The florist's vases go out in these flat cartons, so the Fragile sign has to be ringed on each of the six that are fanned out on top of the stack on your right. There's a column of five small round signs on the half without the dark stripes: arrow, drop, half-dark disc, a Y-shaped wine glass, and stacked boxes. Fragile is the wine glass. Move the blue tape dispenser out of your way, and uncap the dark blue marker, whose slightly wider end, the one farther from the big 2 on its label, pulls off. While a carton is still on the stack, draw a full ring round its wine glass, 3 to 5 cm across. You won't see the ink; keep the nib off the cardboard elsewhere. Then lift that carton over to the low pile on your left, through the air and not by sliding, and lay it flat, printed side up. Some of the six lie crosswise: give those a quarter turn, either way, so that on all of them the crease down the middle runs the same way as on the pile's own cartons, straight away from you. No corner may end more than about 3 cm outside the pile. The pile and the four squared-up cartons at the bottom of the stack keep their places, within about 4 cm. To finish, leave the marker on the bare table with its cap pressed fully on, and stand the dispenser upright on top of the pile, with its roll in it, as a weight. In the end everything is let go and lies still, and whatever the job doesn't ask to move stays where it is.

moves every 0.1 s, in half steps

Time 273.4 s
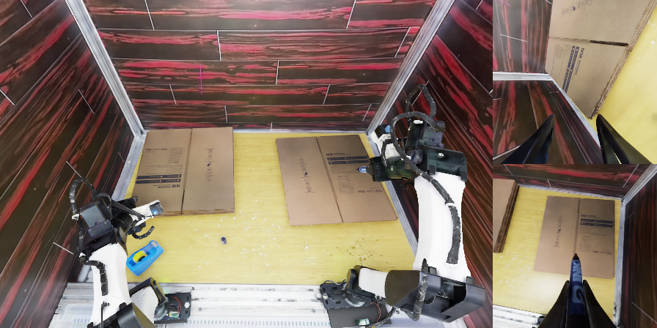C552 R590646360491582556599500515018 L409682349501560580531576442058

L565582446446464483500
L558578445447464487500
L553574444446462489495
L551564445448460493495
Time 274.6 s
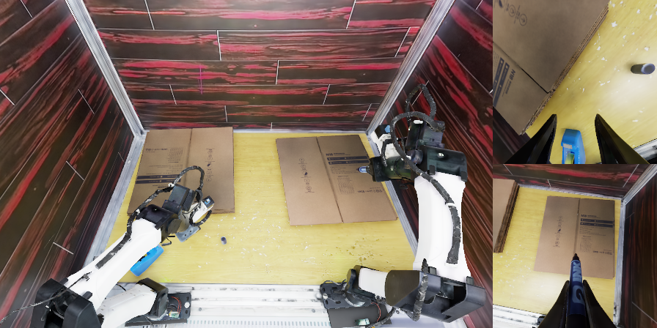C552 R590646360491582556599500515018 L450694338501593538562529427052

L545532456462470509494
L542530460465474510500
L544530459464474508500
L543530457462476509500
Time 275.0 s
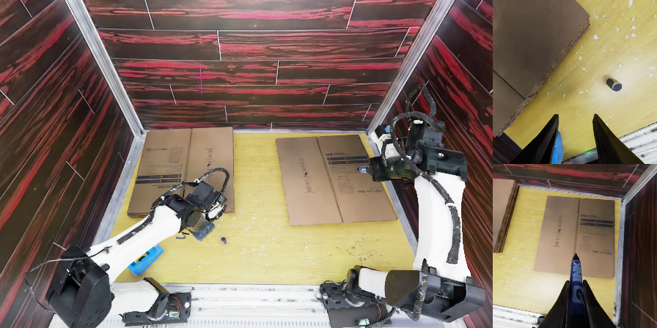C552 R590646360491582556599500515018 L462696335501597525571517432048

L543530457464480508500
L521528461471486509500
L511526463474488510500
L507522465475490512500
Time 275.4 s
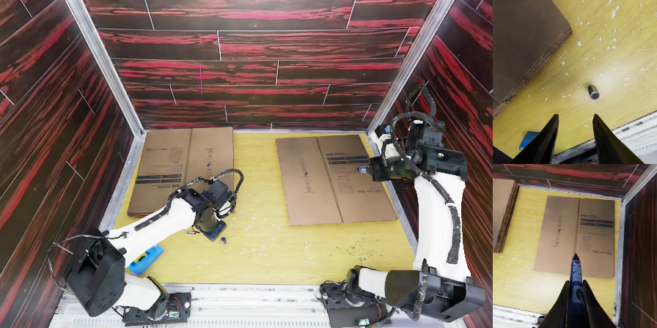C552 R590646360491582556599500515018 L470697333503599514578507437048

L511522468475494514500
L506524467478496515500
L498524468480498514500
L494524470483500516500
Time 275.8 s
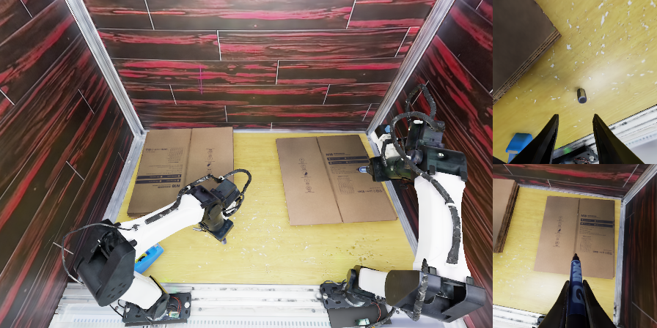C552 R590646360491582556599500515018 L475698332505600508580501441048

L493522471483500516500
L493522473483502517500
L491522473483502517500
L488522475485502517500
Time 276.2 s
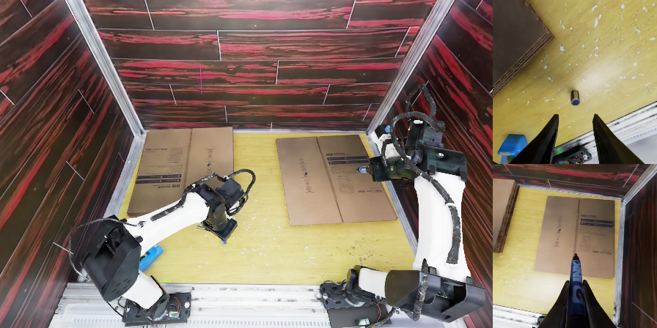C552 R590646360491582556599500515018 L478698331506600505582498442048

L481522473485464517500
L475522475485426517500
L474520478485394517500
L474520478484378515500
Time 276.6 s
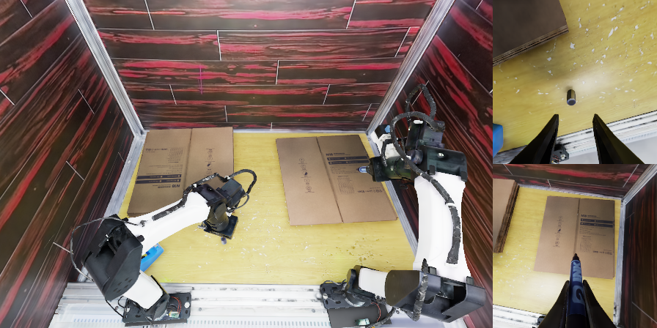C552 R590646360491582556599500515018 L479698331507600504597494475048

L473520481487410516500
L472522479488446518500
L472522479488476520500
L472522479490492519500
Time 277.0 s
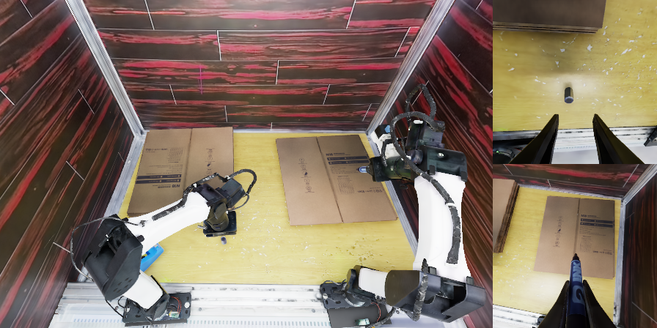C552 R590646360491582556599500515018 L479698331508600503599492507048

L471522481491500521500
L471522481491504521500
L472518483492504518500
L478512487495504515500
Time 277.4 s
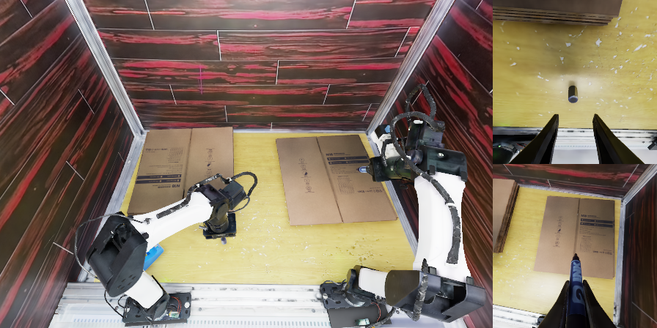C552 R590646360491582556599500515018 L478700329503600500600497508048

L484506493499504509500
L490504496500504506500
L493504499
L495504498
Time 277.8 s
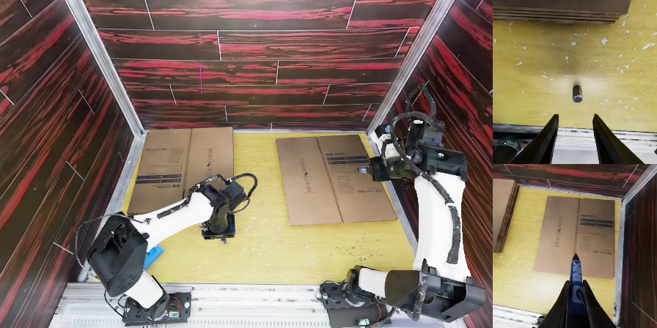C552 R590646360491582556599500515018 L476701328500600500600500507048

L497504497
L499504496
L499504498
hold
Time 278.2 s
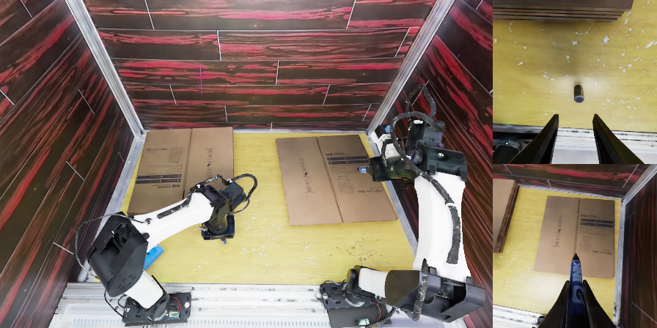C552 R590646360491582556599500515018 L476701328499600500600501506048

hold
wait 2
L513526512503500497500
L526550522506500493500
L526550522506500493500
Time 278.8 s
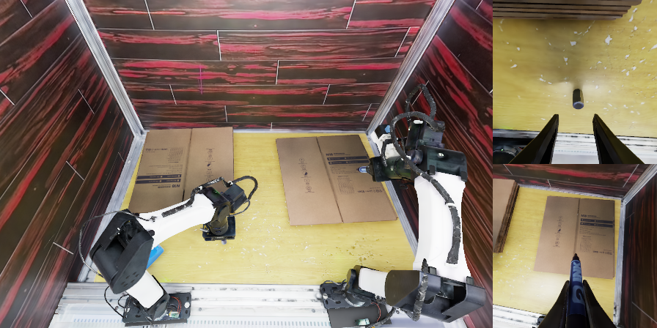C552 R590646360491582556599500515018 L476706329499600499600501506048

L520544518506500493500
L514534514506498493500
L509536507503498497500
L505542502
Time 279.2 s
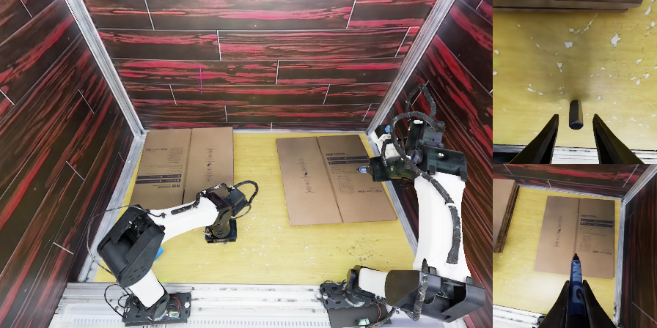C552 R590646360491582556599500515018 L477713329500600500600501506048

L503528501499498498492
L503514501499498498492
L506502504501498497475
L506500504501498497479
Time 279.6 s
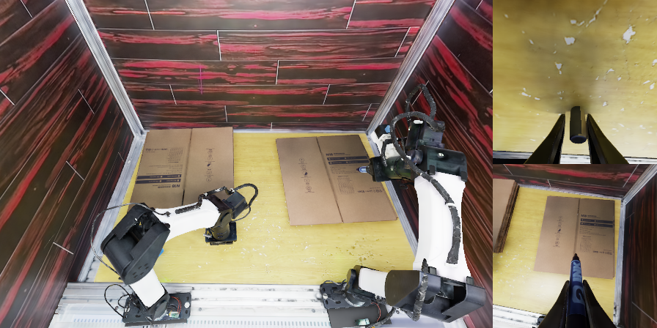C552 R590646360491582556599500515018 L477715329499600499600501506025

R494498502501496502490 L499500496498498501469
R489496504503494503490 L493500488493500503479
R472498494507484508490 L495470487494500500483
R455498485512474513490 L498440484492500497483
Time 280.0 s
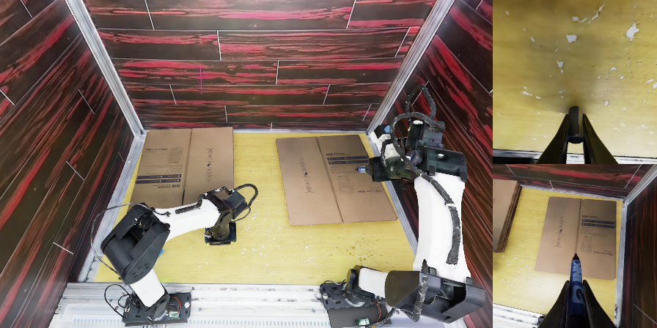C552 R589646359489582556598502517018 L476715328497600497600503506018

R446498478515468516490 L503418486493500494483
R434498468519462520490 L522402496500500474490
R424500461522456523490 L535402497504500457490
R417502454523452525490 L534414489504502447490
